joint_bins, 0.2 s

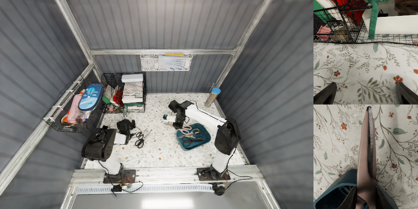R joints 34 109 91 -71 -1 -32, 296 -96 100, 0 3 -100, 92 -39 -2, 27. L joints -5 100 25 45 -20 0, 391 322 33, 84 26 -47, 21 -96 -17, 90. Camera -51 59 798, 63 -1 -77, -2 -100 -1

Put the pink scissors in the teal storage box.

116 113 108 128 120 62 0 128 128 128 128 128 128 255
